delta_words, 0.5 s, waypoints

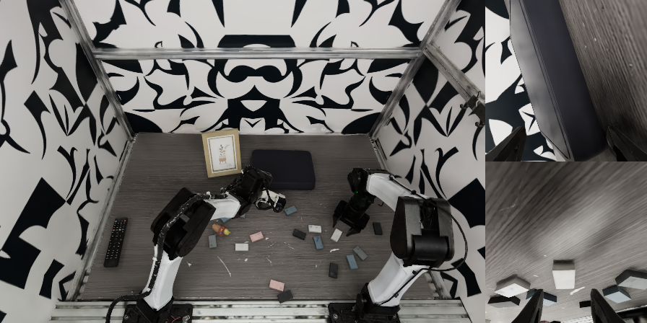R 357 860 378, -16 97 -21, 78 -1 -62, 44. L 93 848 555, 44 57 69, -32 82 -48, 80. Camera 900, 1 79 62, 100 -1 0

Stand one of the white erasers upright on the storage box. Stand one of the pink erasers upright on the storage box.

R right 0 tipaway 0 open 1 L left 19 up 23 near 39 tipnear 6 ccw 6 tipleft 2 close 34
